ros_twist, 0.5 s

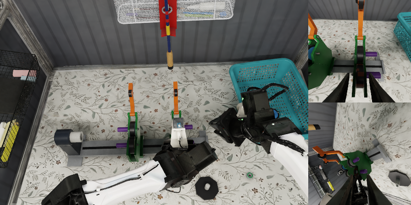R 345 -149 186, 40 53 -75, -52 -54 -66, 30. L 309 -27 151, 76 2 -65, 3 -100 -1, 41. Camera -16 -7 924, 53 7 -85, 2 -100 -7

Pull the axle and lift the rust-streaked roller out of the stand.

right_twist: {linear: {x: -0.052, y: 0.018, z: -0.015}, angular: {x: 0.39, y: -0.19, z: -0.17}}
right_gripper: {position: 0.030}
left_twist: {linear: {x: 0.001, y: -0.001, z: 0.001}, angular: {x: -0.01, y: 0.01, z: 0.00}}
left_gripper: {position: 0.036}
